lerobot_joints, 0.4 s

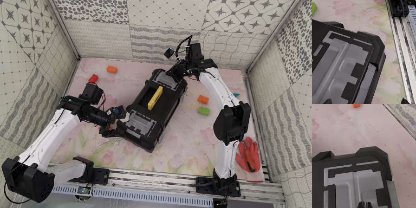R joints 22 119 115 -46 -27 -28, 478 -40 229, 36 63 -69, 85 -52 -2, 4. L joints -14 65 59 -70 49 71, 165 133 230, -4 -78 -62, -100 4 2, 67. Camera -121 -6 934, 51 2 -86, 8 -100 2
{"right_j1.pos": 21.6, "right_j2.pos": 118.7, "right_j3.pos": 114.6, "right_j4.pos": -45.8, "right_j5.pos": -27.1, "right_j6.pos": -28.0, "right_grip.pos": 4, "left_j1.pos": -14.0, "left_j2.pos": 65.1, "left_j3.pos": 59.1, "left_j4.pos": -69.9, "left_j5.pos": 49.3, "left_j6.pos": 71.1, "left_grip.pos": 72}

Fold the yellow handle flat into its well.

{"right_j1.pos": 23.5, "right_j2.pos": 119.8, "right_j3.pos": 107.3, "right_j4.pos": -35.5, "right_j5.pos": -22.6, "right_j6.pos": -23.4, "right_grip.pos": 0, "left_j1.pos": -14.0, "left_j2.pos": 65.1, "left_j3.pos": 59.1, "left_j4.pos": -69.9, "left_j5.pos": 49.3, "left_j6.pos": 71.1, "left_grip.pos": 73}
